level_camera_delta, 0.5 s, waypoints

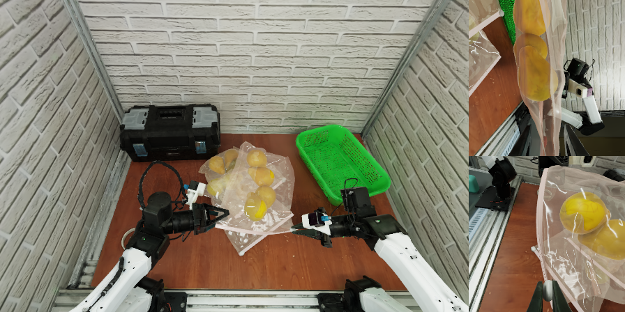R 189 699 287, -89 44 9, 1 -18 98, 10. L -26 664 316, 97 12 22, 15 -98 -13, 32. Camera 895, 1 78 63, 100 -1 0

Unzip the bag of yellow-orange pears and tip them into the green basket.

R515488491496492519490 L502502496498502500476
